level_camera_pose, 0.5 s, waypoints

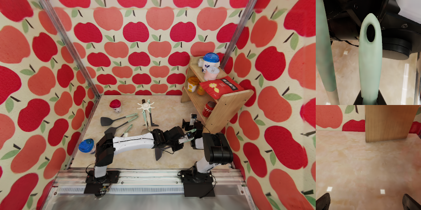R 257 805 510, -3 32 95, 100 2 3, 91. L 157 737 297, 63 74 22, 23 10 -97, 15. Camera 903, 0 77 64, 100 0 0
R564701377497532595600502503091 L539684324563574522523510403015

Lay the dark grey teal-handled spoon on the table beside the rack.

L522702313520597514501514401000
